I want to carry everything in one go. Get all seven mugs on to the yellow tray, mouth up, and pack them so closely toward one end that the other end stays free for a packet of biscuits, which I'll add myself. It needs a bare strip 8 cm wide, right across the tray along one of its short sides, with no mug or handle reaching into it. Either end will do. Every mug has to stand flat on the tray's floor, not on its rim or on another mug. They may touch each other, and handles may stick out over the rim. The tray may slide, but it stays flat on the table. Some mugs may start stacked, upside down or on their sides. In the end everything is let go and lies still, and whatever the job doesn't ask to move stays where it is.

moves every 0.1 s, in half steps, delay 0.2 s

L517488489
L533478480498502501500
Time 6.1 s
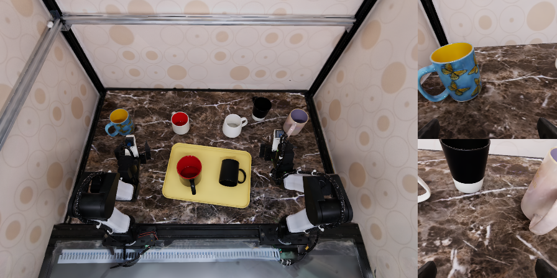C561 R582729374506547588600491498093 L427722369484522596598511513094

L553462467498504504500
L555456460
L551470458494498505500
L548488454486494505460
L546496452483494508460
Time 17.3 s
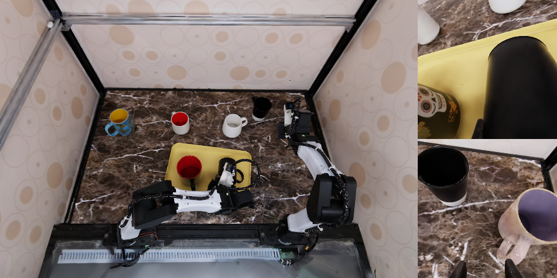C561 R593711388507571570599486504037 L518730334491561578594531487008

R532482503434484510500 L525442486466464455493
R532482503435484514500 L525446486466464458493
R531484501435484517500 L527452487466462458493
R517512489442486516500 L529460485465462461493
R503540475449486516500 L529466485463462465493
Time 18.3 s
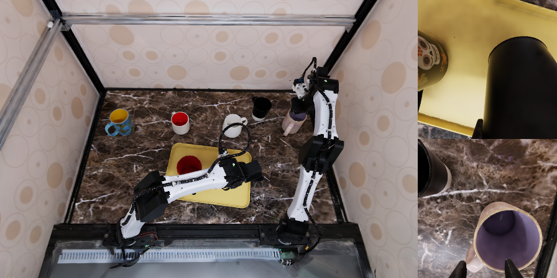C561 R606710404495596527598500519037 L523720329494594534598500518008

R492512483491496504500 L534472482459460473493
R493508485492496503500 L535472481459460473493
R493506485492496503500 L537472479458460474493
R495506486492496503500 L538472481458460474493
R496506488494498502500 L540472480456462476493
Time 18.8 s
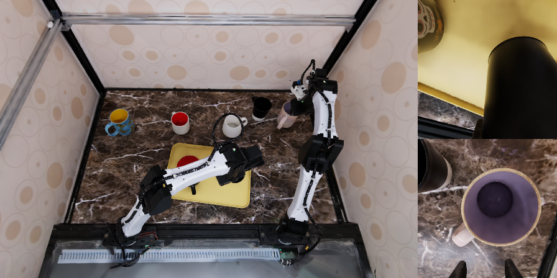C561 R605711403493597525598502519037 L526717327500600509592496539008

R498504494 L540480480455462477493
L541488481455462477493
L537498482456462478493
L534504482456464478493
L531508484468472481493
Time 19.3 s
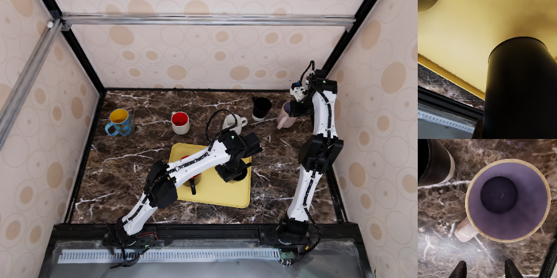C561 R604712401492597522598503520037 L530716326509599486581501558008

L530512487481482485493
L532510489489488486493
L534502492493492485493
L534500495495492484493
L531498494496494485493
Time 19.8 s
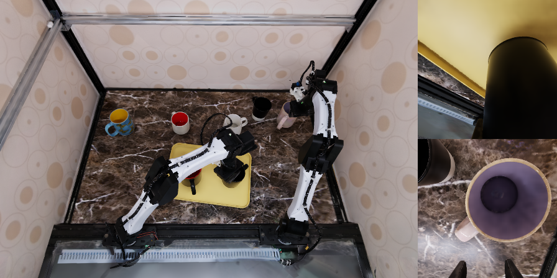C561 R604712401492597522598503520037 L530721325513596474574508567008

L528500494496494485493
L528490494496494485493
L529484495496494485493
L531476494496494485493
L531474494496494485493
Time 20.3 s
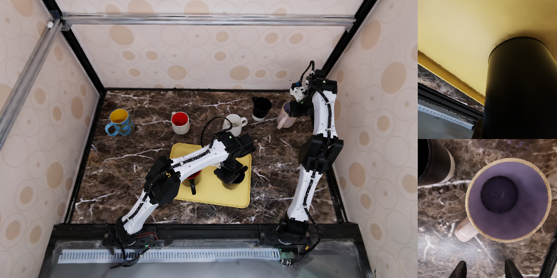C561 R604712401492597522598503520037 L530725325514595473574508567008

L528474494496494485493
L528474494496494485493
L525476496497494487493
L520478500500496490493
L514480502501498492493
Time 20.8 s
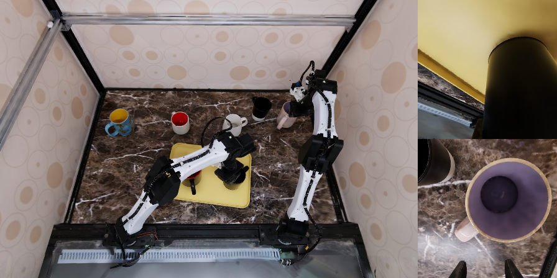C561 R604712401492597522598503520037 L531725324516595472573508568008

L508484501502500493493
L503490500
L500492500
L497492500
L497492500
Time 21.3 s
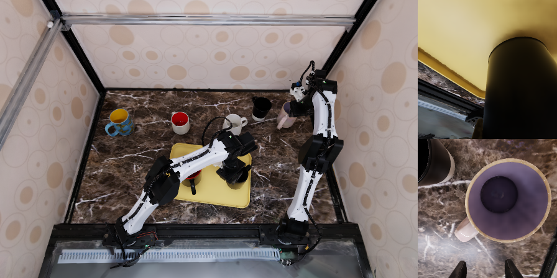C561 R604712401492597522598503520037 L534723325520594472572505569008

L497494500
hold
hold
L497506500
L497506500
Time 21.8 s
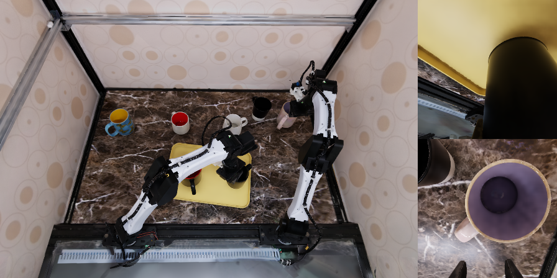C561 R604712401492597522598503520037 L534722325522594473572504569008

R491486514506502501500 L503508498498490501493
R481474527511506502500 L508508494500480500493
R469458539518510504500 L511516494500482500493
R461452538519512505500 L515518496502488499493
R458458534516510505500 L518516501502494496493
R466488531515508506500 L521518501
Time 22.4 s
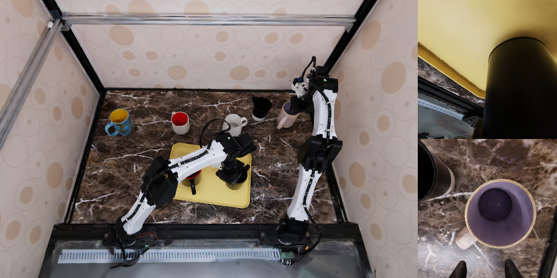C561 R604708405493595530599502517037 L534723324522594473568505573008

R477518525509506506500 L523516500
R483530518506506505500 L523516497
R487502520514504502500 L520516497
R486480521518502501500 L517516499
R486468518517500499500 L515516503
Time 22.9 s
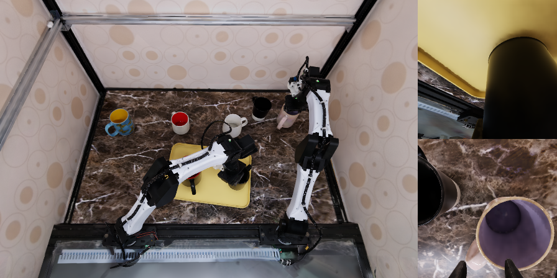C561 R600713409492595532599504512037 L536724323524594474567503575008

R487464515517500499500 L514516505
R486468511514498499500 L514516505
R486476508510498500500 L510518503
R486472505510498500500 L504520499
R488470504510498500500 L502516499
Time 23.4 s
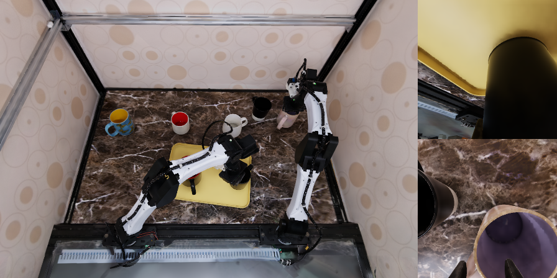C561 R600716412493593535599503511037 L537724324525593475566502575008

R487472503508498501500 L500506500
R487472500508498501500
R486470498507498500500
R486470498507498500500
R489466498508500501500
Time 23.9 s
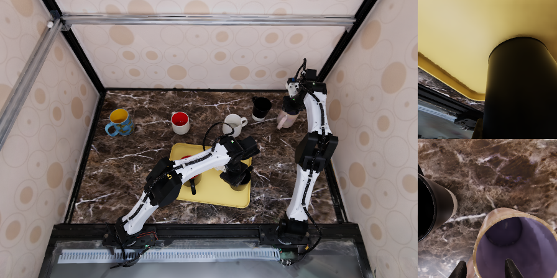C561 R600717413493593536599503512037 L538727323524594474566504575008

R493470500507500500500
R498484501
hold
R500508500
R500508500
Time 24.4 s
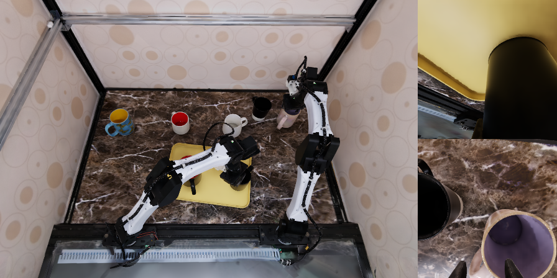C561 R598712413493592540599503512037 L538727324524594474566504575008

R500508500
R500508500
R500508500
R500508500
R500508500
R500508500
R500508500
R502508499
R502508499
R502508499
R502506499
R503504500
R503504500
R501504502
R499518506
R496532511
R496530511
R496534511
R497532512
R498530511
R497530512
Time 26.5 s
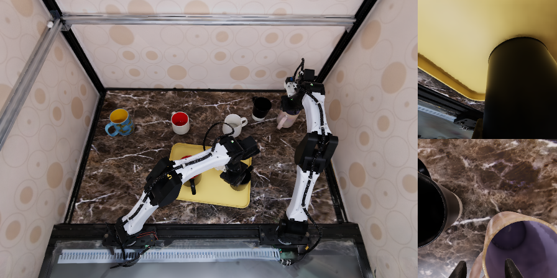C561 R597716414492592539599503512037 L538727324524594474566504575008

R497524510500502500500
R497522510
R498520507
R498522507
R498524507
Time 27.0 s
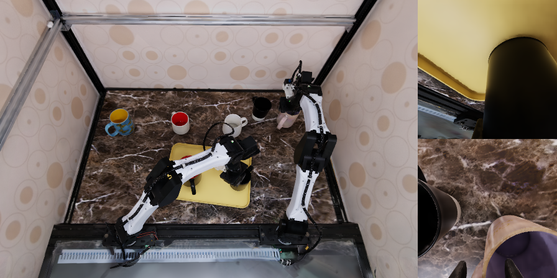C561 R597720415492592539599503512037 L538727324524594474566504575008

R499518506
R500514503
R498510501
R498508501
R498506501
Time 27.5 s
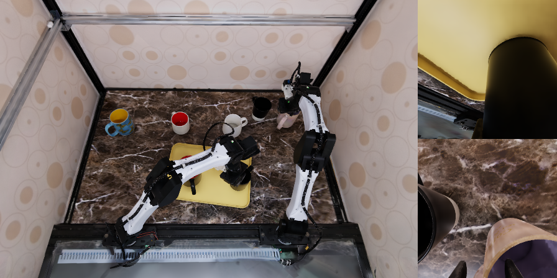C561 R597722416492592539599503512037 L538727324524594474566504575008

R500506500
R500506500
R500506500
R500504500
hold
hold
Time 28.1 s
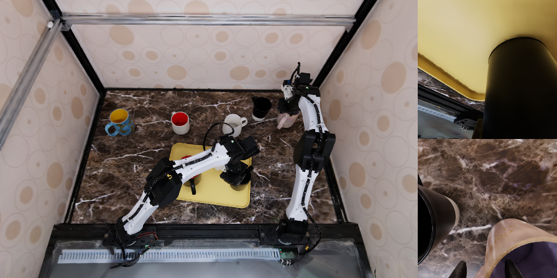C561 R596723416492592539599503512037 L538727324524594474566504575008

hold
hold
R502498499500500500464 L500500500500500500524
R502498499500500500464 L500500500500500500524
R500498500500500500486 L499500498500500500518
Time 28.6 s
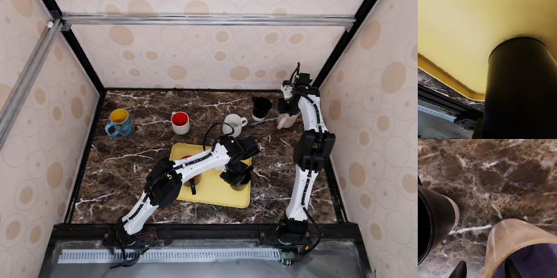C561 R596723416492592539599503512026 L538727324524594474566504575011

R498498497500500500493 L499504498
R498498497500500500493 L499510498
R498498497500500500493 L499512498
R496492495 L496498501
R494486492 L494484505
R493474488 L490468507
R492464483 L488462504
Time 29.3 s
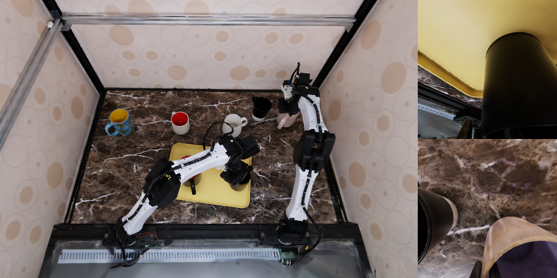C561 R597723416493592539599503511008 L538724324526593475566502575030

R479456469 L465462507500508507500
R466450455 L446464511504516512500
R449444443501504502493 L421474515511528514500
R443436445504506502493 L406474519518538514500
R440434448508508501493 L399478516524544515506
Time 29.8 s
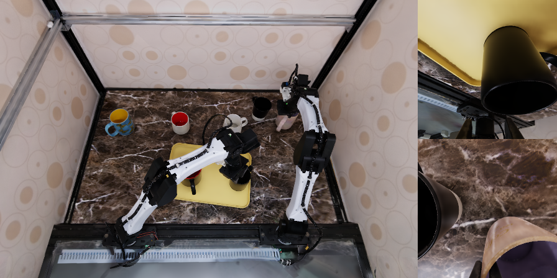C561 R594723412493593536599503511008 L536716326525594476569500572030

R438432452513510500493 L398486515525548516506
R459434473517510499493 L424498510518536514500
R461432479519510498493 L430504511518536514500
R460430480522512499493 L428506515518538514500
R469430486523512497493 L437506513517534512500
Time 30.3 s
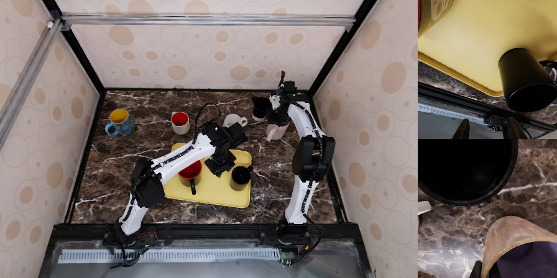C561 R580723399492595530599505510008 L521710329517597484583494555036

R457426477522512499493 L439498519520536510500
R454424480523512497493 L437496520521538511500
R466426485525512496493 L445500517518534511500
R461424482526512498493 L442500519521534511500
R459426479526514498493 L439500522521536511500
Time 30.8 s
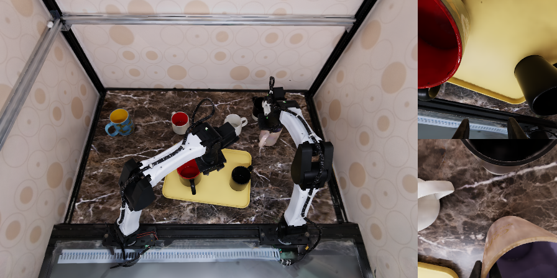C561 R570722389494596529600505506008 L511709331511599491593493537036

R465428484524514499493 L445502520518534511500
R459428479524514499493 L443496524521534511500
R457428477523516500493 L441496522523538510500
R465434477522516499493 L445500520521534511500
R459432473522516499493 L443496524521536511500
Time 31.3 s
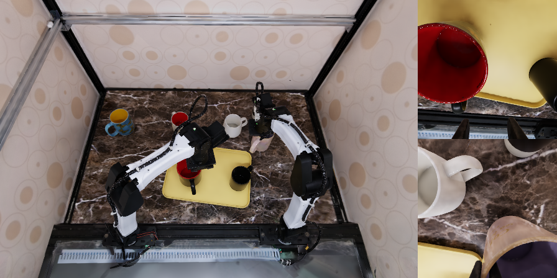C561 R559719381495595531600504503008 L501707333507600500598493518036

R459434469519516498493 L441494525524536512500
R465436471519516498493 L444498525521534511500
R462436466517516499493 L435496527523536513500
R462438464517518499493 L430494531525540513500
R477442473517516499493 L442500526521534514500
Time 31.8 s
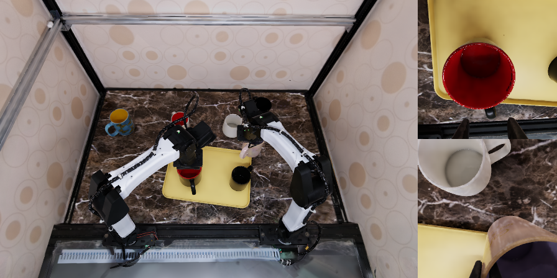C561 R546716372497595533600503500008 L490704334505599510600495497036

R477448473517516499493 L447514530520534513500
R478452474517516499493 L453532534521534511500
R480460477518516497493 L463556534516526511500
R481464482517512499493 L480556533513518507500
R495464494517512499493 L501546534511512504500
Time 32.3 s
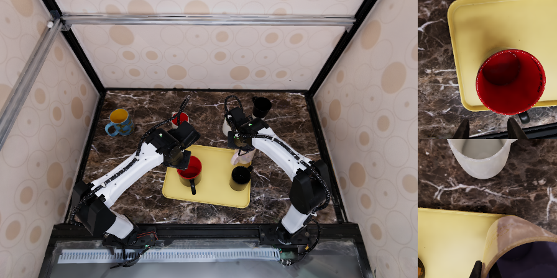C561 R537714363499594533600502496008 L478705337504598519598500479036

R505468504517512499493 L505530529510508503500
R507470510520512500493 L502518526508504504500
R507476512520508500493 L497516520506502505500
R507476515520506500493 L497516515505500506500
R506464521521506501493 L495518514503500508500
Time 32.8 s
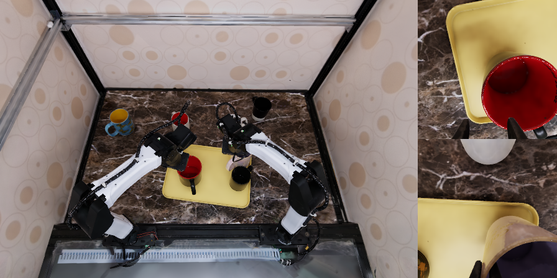C561 R533717358501595532600501493008 L477710339505597522596501473036

R505462526522506503493 L494516512502500506500
R504466525521504504493 L494516509
R507466522520504503493 L496514508
R507468522518504501493 L498510504
R505468524520504503493 L500504503
